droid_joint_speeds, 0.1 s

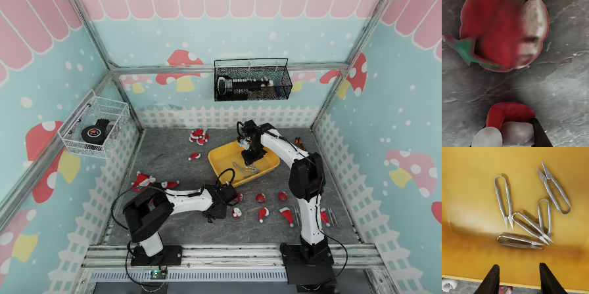R joints 26 124 110 -70 -3 -6, 399 -105 114, 8 8 -99, 52 -85 -3, 39. L joints -58 98 52 -38 -7 -51, 173 70 16, 13 -1 -99, -8 -100 0, 34. Camera -121 42 884, 63 0 -78, -1 -100 0

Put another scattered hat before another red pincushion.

[0.05, 0.60, 0.76, -0.18, -0.05, -0.15, 0.57, 0.00, 0.00, 0.00, 0.00, 0.00, 0.00, 0.69]
